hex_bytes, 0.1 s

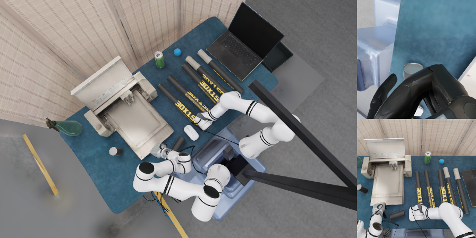R 271 1216 359, -36 86 36, 73 2 69, 47, tips -27 92 121, -37 132 138, -36 83 85, -46 84 66, -63 80 59. L -76 1176 37, 44 89 -8, -76 42 49, 69, tips 8 83 128, 21 142 144, 23 80 81, 36 84 68, 53 80 60. Camera 1258, 0 98 20, 100 0 0

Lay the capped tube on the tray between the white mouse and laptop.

7F7803819800800800C318008008008008008008008008008008008008008008008008008008008008004A9800800800800800800800800800800800800800800800
